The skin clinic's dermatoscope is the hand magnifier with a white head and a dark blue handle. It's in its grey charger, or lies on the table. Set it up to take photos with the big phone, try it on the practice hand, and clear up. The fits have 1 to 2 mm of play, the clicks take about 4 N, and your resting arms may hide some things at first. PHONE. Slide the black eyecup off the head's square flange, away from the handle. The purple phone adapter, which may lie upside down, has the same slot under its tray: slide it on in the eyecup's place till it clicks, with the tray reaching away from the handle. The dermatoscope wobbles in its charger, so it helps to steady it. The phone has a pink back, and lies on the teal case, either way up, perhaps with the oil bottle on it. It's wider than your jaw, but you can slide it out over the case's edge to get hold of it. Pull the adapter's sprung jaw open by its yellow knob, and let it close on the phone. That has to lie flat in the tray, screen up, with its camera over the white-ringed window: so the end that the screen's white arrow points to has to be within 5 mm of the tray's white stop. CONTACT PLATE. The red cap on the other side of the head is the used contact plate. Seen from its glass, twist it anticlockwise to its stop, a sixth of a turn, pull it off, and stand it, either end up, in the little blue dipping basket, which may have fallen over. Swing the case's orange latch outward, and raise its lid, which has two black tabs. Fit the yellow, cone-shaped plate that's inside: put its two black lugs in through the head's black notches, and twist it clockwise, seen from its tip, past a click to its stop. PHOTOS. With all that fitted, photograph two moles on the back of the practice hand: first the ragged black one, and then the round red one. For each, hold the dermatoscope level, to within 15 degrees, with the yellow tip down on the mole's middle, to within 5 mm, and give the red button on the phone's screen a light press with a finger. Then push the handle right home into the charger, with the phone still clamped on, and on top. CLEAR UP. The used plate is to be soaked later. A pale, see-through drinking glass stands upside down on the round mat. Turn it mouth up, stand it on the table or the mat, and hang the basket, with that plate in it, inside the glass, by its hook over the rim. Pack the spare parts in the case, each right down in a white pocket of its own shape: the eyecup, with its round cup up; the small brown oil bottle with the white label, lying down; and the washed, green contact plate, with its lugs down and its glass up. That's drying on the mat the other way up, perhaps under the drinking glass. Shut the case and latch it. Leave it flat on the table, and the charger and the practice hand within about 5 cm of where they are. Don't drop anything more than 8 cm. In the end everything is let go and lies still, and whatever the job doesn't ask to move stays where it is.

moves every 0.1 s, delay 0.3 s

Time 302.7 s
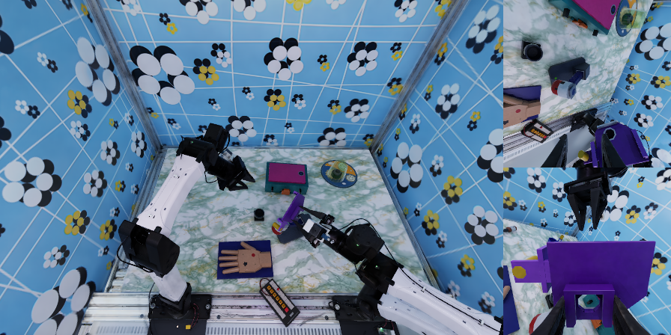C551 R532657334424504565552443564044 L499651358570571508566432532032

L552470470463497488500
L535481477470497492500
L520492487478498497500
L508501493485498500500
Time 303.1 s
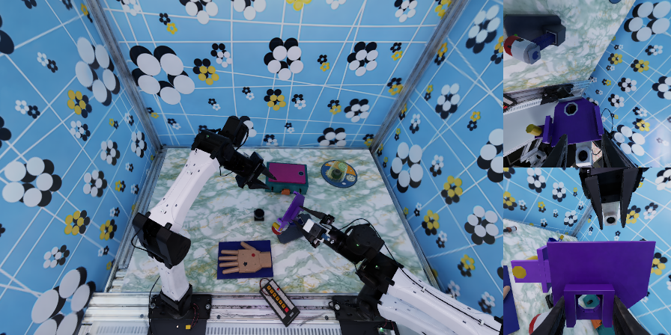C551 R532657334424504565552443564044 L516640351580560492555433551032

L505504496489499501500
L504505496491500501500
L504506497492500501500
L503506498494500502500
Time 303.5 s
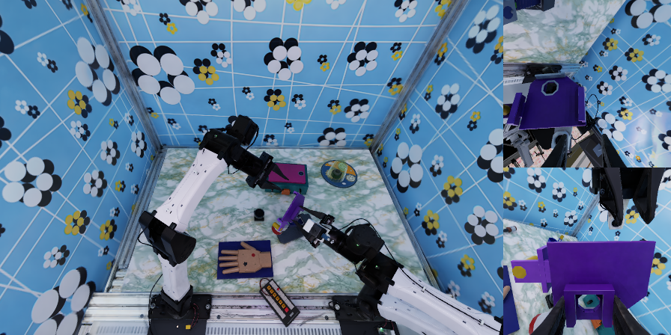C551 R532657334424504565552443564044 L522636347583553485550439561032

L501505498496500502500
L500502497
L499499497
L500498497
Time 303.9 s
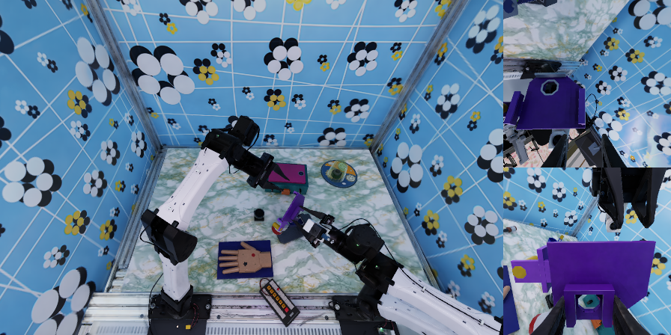C551 R532657334424504565552443564044 L523637348583552483550443565032

L500499498
hold
hold
hold
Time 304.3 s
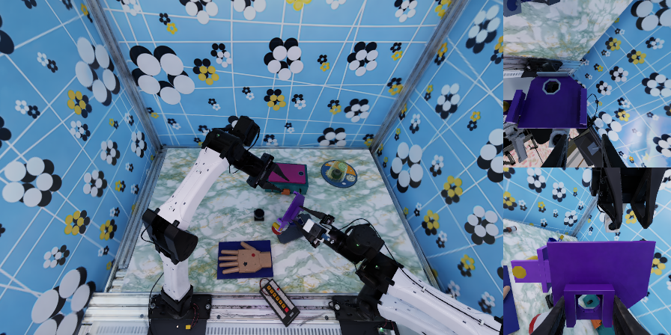C551 R532657334424504565552443564044 L523637347583553482550444566032

hold
L508507499500500499500
L515512498499500498500
L519515498
L517508498502499496500
L513500501505498494500
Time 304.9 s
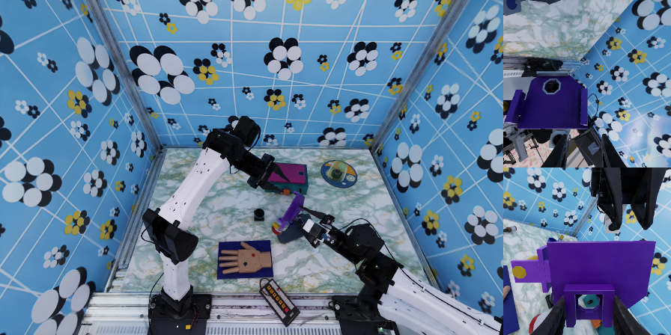C551 R532657334424504565552443564044 L524639346583553481551445566032

L507494502505497495500
L506491502506497495500
L506491501506498496500
L506494499505498497500
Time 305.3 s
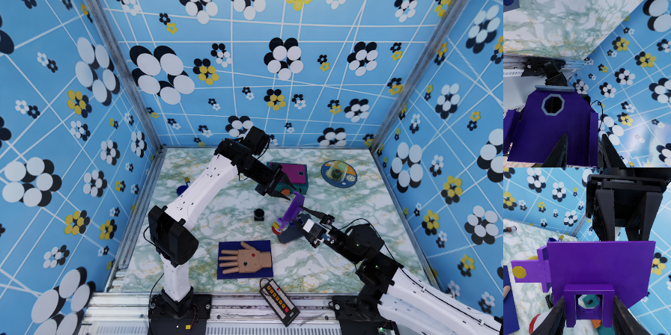C551 R532657334424504565552443564044 L529646345582552477552448568032

L507496499505498498500
L506497500504498498500
L505497501505498498500
L502495503505498499500
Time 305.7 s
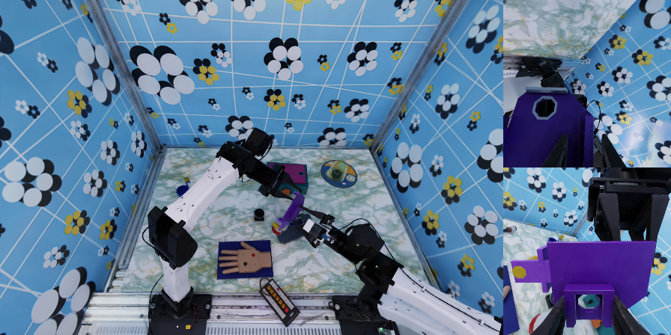C551 R532657334424504565552443564044 L532646345584550478550446568032

L499495503505497499500
L498494503505497499500
L498494504505497499500
L498494503505498499500
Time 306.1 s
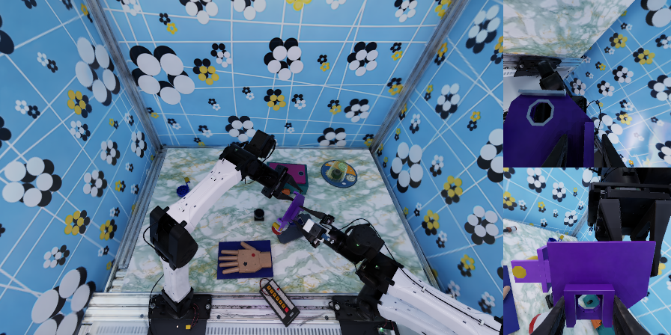C551 R532657334424504565552443564044 L534646344584550478550446568032

L497494503505498499500
L497495502505498499468
L498496502504498500468
L499499502502499500488
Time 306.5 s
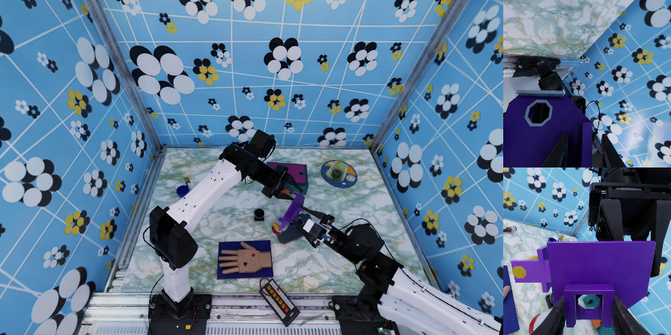C551 R532657334424504565552443564044 L534646344584549478549446568032

L499500502501499500493
L500500502501499500493
L500500502501499500493
L500500502
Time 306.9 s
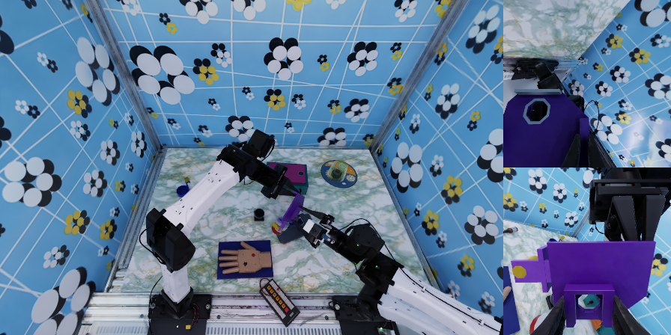C551 R532656334423503564551443564044 L534645344585550481548443567008

L500500502
hold
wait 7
R500500501499501500517
R500500501499501500517
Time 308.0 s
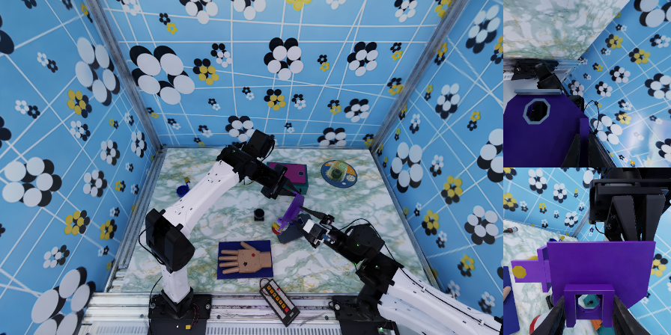C551 R532656334423503564551443564044 L533645344585550481548443567008

R499500500500500500512
R498501498 L499500495497502500493
R497501497 L499500494497503500493
R497501497 L499500494497503500493
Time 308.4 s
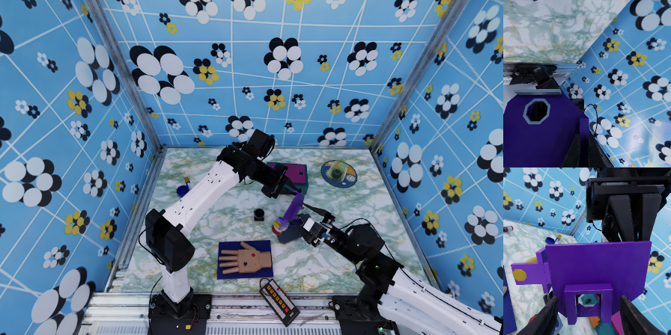C551 R533656335425503566553443563060 L534645346585551484547442566008

R497501497 L499500494497503500493
R498501498 L500499495498502499493
R510502488499499500500 L501498497498502499493
R522502479497500501500 L501498498
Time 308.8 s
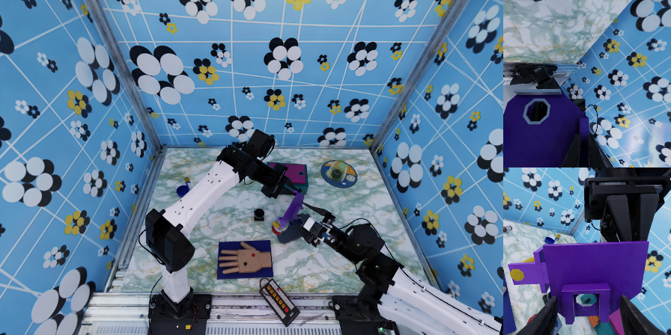C551 R533656335426503567554443563060 L534645345584551484547442567008

R525504478497501501500
R517517490489505501500
R506534504479509499500
R500543511473513500500 L498505499507506501493
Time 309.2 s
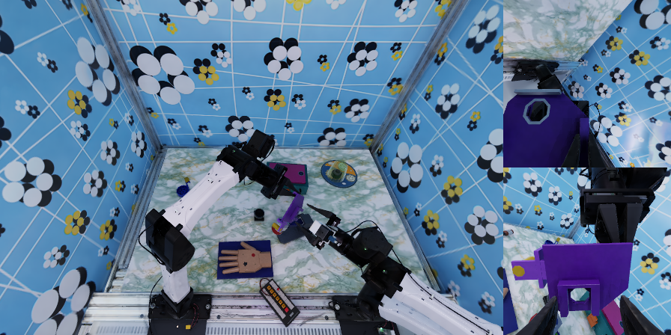C551 R537651330425498566556443561060 L533645344584550482548444567008

R503535513473517503500 L494510496512511503493
R508526515475520505500 L491515493517515505493
R511519517476522507500 L489520492519517506493
R512515516477522508496 L487523491520517508493
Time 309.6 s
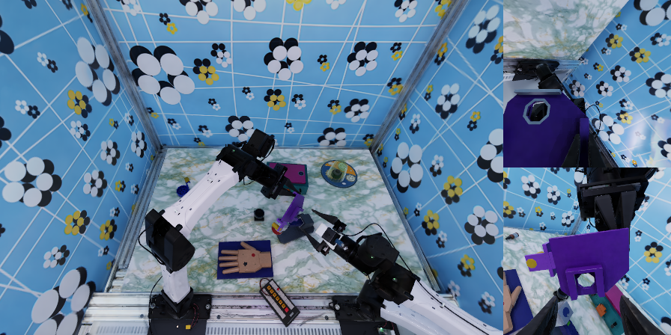C551 R538656328427505569559454566060 L533644343584550481550441564008

R511516514477522508500 L486525493522517509493
R511517513477521508500 L486525494522518509493
R511518512477521508500 L486525493523518509493
R511518511477521508500 L486526493523518510493
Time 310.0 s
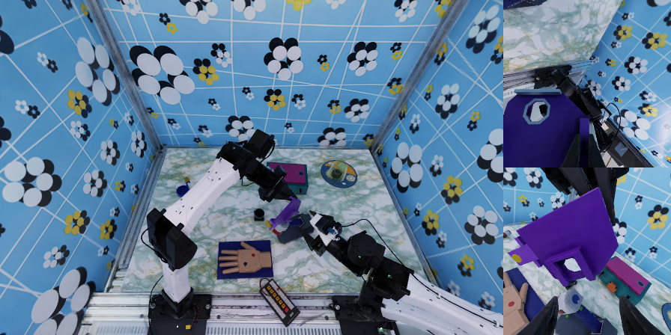C551 R538661332439519577572473564058 L530646341580555477560433544008

R510518510477520508500 L485526493523518510493
R510519509477520508500 L484525492523519510493
R510520508477520507500 L483525492524519510493
R511521508477520506495 L481525491524518510493
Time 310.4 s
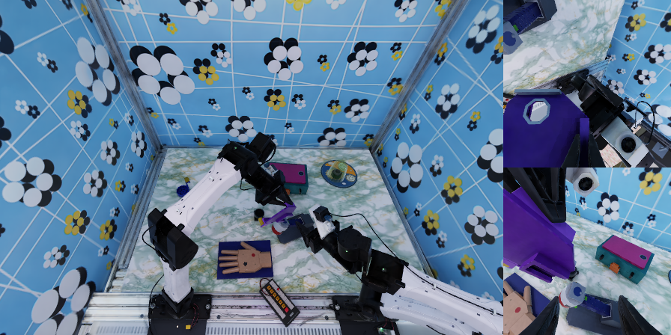C551 R539665335451532581584493554057 L527650338573564475568429518008

R512519508477520507495 L480523490524518510493
R513519507477520507500 L479519491525518509493
R513521507477520506500 L480516492526518508493
R511522505477519506500 L480518493526518509493
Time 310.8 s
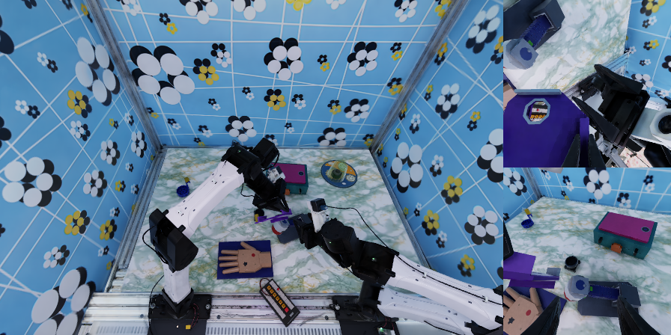C551 R538669337459546579590508542055 L525655336566571476572431493008

R510523504476518506500 L481518495526518508493
R511523503476517506500 L483518498527518508493
R510522502476517506500 L483518499527518507493
R510522501475517506495 L484517500527518507493
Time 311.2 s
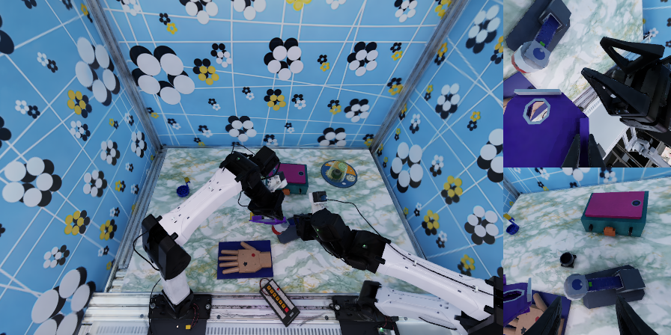C551 R539673341470561574595524519052 L520660331556580480572440464008

R509522500475516505495 L484516501528518507493
R509523500475516505500 L485515502528518507493
R509523498475516505500 L485515502528518506493
R509523497474516505500 L485515503528518506493
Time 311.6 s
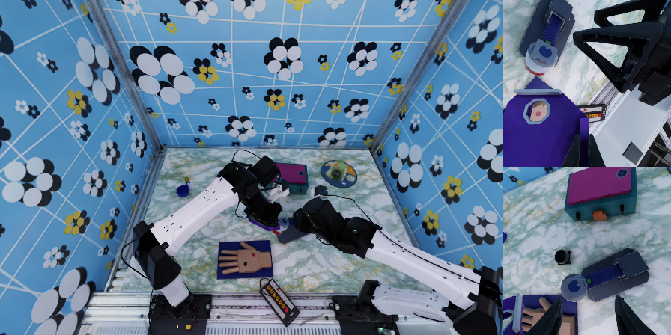C551 R540677344476573564594534496049 L516664327549586486565453440008

R509522497474516505500 L486515503528518506493
R509521497474516505500 L487514504529518506493
R509521495474515505500 L487514505529517506493
R509521494474515505500 L490510509523511504493
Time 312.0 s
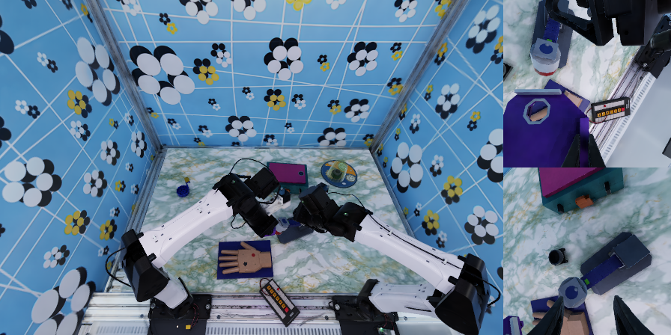C551 R541681347479584550588539473048 L513668324543590495552470420008

R508521493473515505500 L494505512517505503493
R508521493473515505500 L498502514512501501493
R508521493473515506500 L498503512509500501493
R508520492473515506500 L498504510507499501493
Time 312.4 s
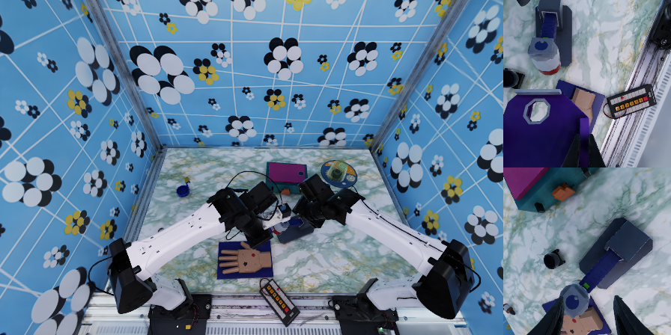C551 R541685350478591535579538452048 L509671321540591505538488408008

R508519491472515506500 L497504509507499502493
R507518491472515506500 L497503508506498502493
R507518490472515505500 L498500505504499501493
R507517489473514505500 L499499503
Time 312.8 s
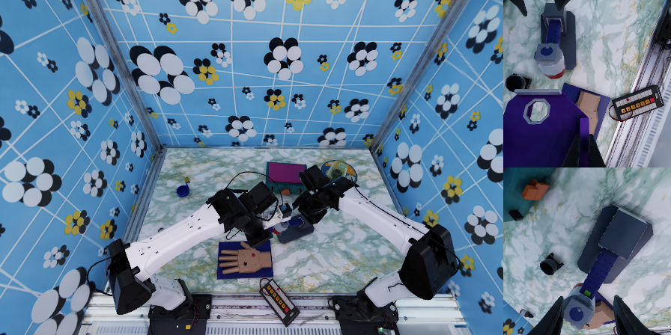C551 R542690352474595519567532432048 L509672323540591508536492407008

R507516487474513504500
R507513486477511504500
R506512486478510504500
R506512486478510504500
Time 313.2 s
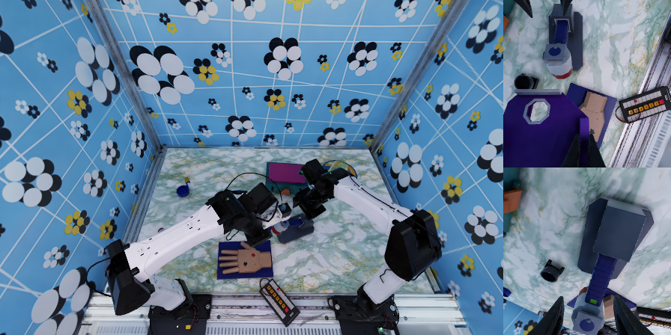C551 R542693355469595506554522419048 L509672324539591512537497407008

R506512487477510503500
R506510485481507502500
R506507483485504500500
R506504482488502499500
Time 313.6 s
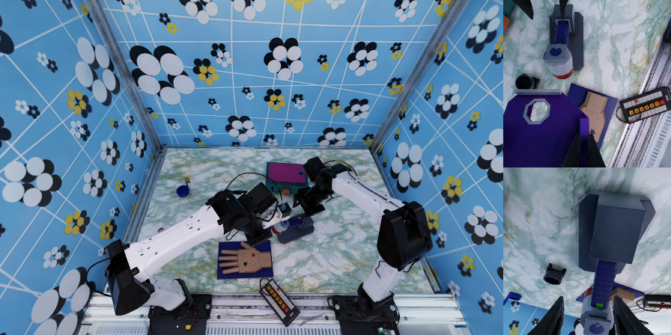C551 R542696356462593495543513410048 L509672325539591513537497407008

R507504483489501498500
R507504483490501498500
R508506483490501498500
R508506485491500498500
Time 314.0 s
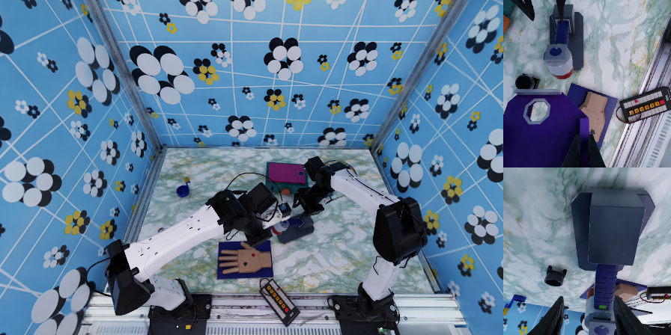C551 R542697356460591491538508408048 L509672325539591513537497407008

R507506487493500498500
R505505490495500498500
R502503493
R501502496
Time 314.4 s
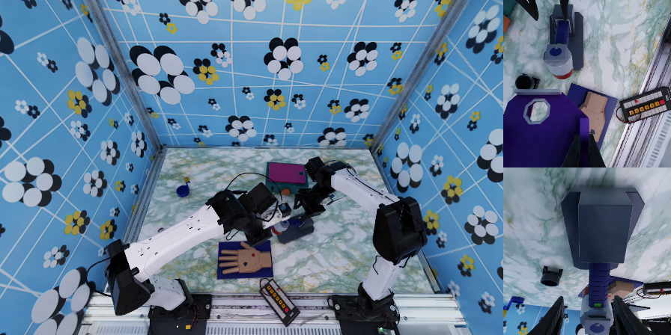C551 R543698354460591487538503407048 L509672325539591513537497407008

hold
hold
hold
hold
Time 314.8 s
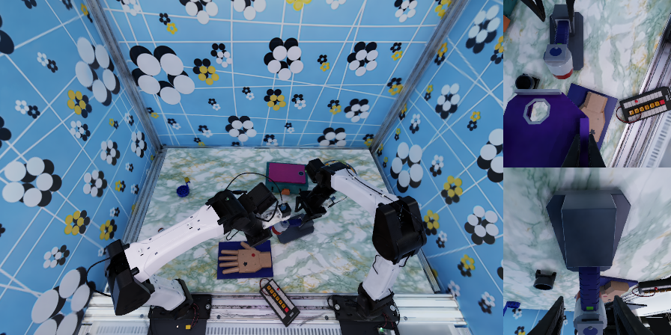C551 R544698352461591483537499407048 L509672325539591513537497407008

hold
R496508500
R494515498501499501500
R492519499
R489518501
R488514504503499502500
R488511504503500502500
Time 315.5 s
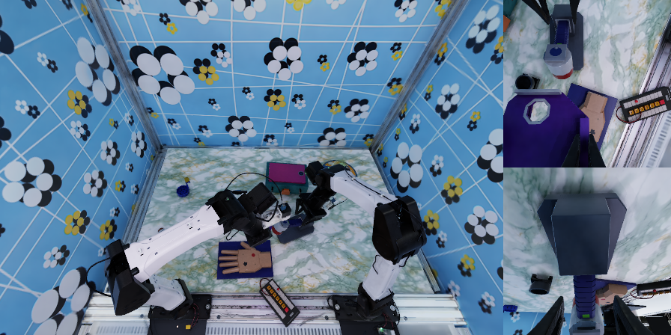C551 R544701351462591482537497407048 L509672325539591513537497407008

R490510504
R490509503
R490509503
R490509503
